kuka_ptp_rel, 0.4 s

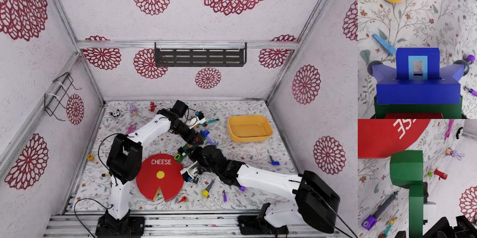R joints 51 81 43 6 9 -100, 276 1 146, 65 55 -52, 19 54 82, 26. L joints -32 118 99 -47 41 15, 346 -39 152, -8 -72 -69, -82 -35 46, 60. Camera -129 61 885, 64 -1 -77, -1 -100 0

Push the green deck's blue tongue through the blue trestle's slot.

R: PTP_REL {A1 -0.04, A2 -0.32, A3 0.38, A4 -1.02, A5 -0.12, A6 0.35}
R: GRIP(25.1)
L: PTP_REL {A1 -0.29, A2 -0.11, A3 -0.32, A4 0.33, A5 0.30, A6 -0.22}
L: GRIP(47.6)
